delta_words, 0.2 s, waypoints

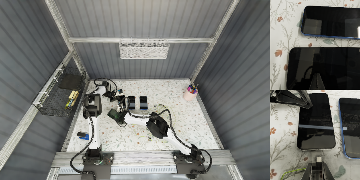R -120 874 471, -4 66 75, 99 -5 10, 18. L -156 871 600, 65 75 11, 13 4 -99, 0. Camera 894, 0 77 63, 100 1 0

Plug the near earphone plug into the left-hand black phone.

R left 3 away 2 ccw 1 tipleft 1 close 18 L left 2 down 6 near 6 tipnear 2 tipleft 1
